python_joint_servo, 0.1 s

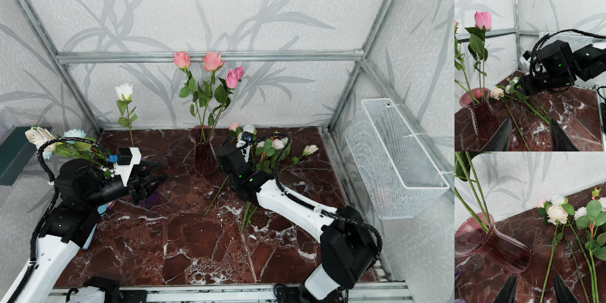R joints 41 91 69 -12 33 43, 403 -76 220, 88 5 -48, -13 -93 -34, 38. L joints -11 52 51 -7 49 6, 252 120 352, 47 -88 -10, -88 -47 1, 41. Camera -114 -51 882, 63 -1 -78, -2 -100 0
right.servo_j([0.717, 1.587, 1.203, -0.202, 0.567, 0.746])
right.gripper.move(0.038)
left.servo_j([-0.194, 0.899, 0.884, -0.130, 0.863, 0.097])
left.gripper.move(0.041)

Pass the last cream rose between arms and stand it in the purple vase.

right.servo_j([0.655, 1.590, 1.316, -0.574, 0.477, 0.894])
right.gripper.move(0.040)
left.gripper.move(0.042)
